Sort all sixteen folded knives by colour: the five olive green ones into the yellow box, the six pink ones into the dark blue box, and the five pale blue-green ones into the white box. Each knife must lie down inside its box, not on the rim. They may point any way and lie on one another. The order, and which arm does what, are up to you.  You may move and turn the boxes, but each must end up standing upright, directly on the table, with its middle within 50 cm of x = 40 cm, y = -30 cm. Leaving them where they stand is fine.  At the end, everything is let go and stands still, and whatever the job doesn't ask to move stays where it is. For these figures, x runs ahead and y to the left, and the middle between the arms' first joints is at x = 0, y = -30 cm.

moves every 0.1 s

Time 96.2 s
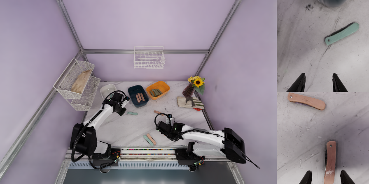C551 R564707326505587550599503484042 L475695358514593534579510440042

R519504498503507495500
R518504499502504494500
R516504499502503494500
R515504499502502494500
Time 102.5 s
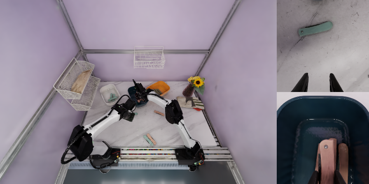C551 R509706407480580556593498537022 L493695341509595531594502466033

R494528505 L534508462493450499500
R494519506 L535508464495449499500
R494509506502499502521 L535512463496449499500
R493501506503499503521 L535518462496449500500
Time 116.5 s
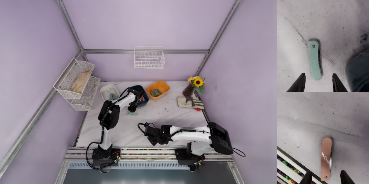C551 R535709308482596521576500565042 L494707366484598508522495597041

R504498503 L500505494500494500500
R502498502 L500504495
L500504495
L500504495
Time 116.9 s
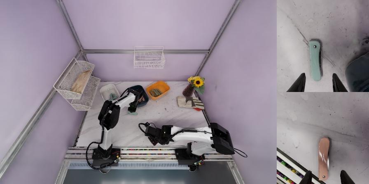C551 R536708309482596523576499565042 L494708366483598508518495598041

L500503496
L501500498
L501499499
L502499499
L501499499
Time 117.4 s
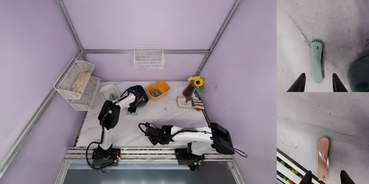C551 R536708309482596523576499565042 L494709365483598507518496598041

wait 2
L500498500
L500498500
L500498500
L500498500
L500498500
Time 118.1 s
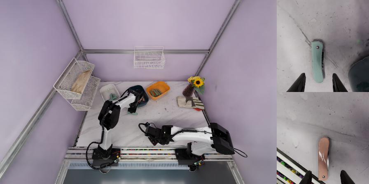C551 R536708309482596523576499565042 L494709365483598507518496598041

hold
hold
hold
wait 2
R499514499500501500500 L501514499498500501500
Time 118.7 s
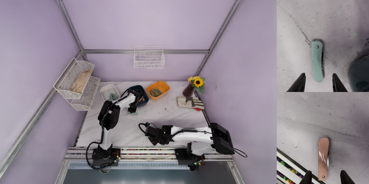C551 R536708309482596523576499565042 L494708365483598508518495598041

R498528498500502500500 L502527498
R498533498 L502533497497499501500
R497531500500503499500 L502536497496499501500
R494520502500503501500 L503531499497499501500
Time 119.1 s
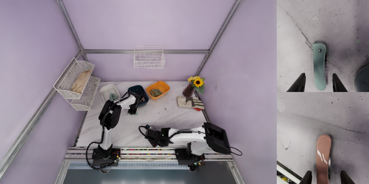C551 R537717307484596522577498564042 L494714364483598506518497598041

R493512503501503502500 L502526500
R496510502 L501523499
R499511501 L500522499
R502513501 L499523497
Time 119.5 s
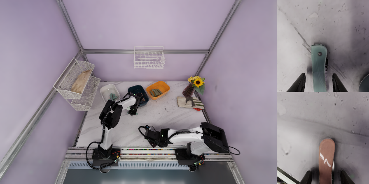C551 R536719307481596523577500563042 L494718363484598507518496598041

R503513501 L499523497
R502510502500501499460 L499520497497499501460
R503509501500501498460 L499517498497499501460
R504509500499501497479 L499514498497499501478
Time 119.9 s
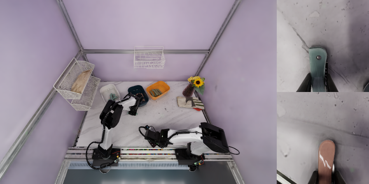C551 R535720308480595524578500563022 L494720363484598507518496598023

R504509500499501497479 L499514498497499501478
R504509500499501497479 L499514498497499501478
R502495501 L500497500497499502490
R500480502 L502480502497499501490
R500466502 L501467502
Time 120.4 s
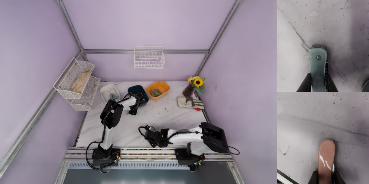C551 R536718308483596523578499563022 L495718364484598506518497598023

R497454502 L500456501
R498463501 L497465497
R503477500 L495476494
R506492499 L495483493
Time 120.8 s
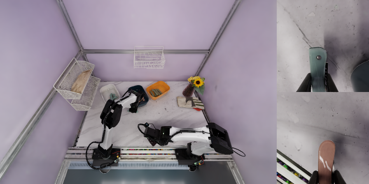C551 R534709308482595524578499563022 L495712365483598504518499598023

R504496500 L496485496
R501495501 L498485498
R499494501 L498485499
R498494501 L499486501
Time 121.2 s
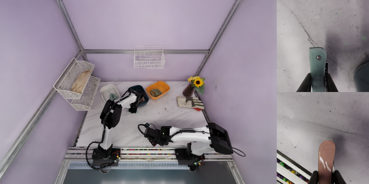C551 R536709308484596523578498563022 L495710363482598503517500598023

R497494501 L500489502
R497496501 L500494501
R498497501
R499498501 L499502500
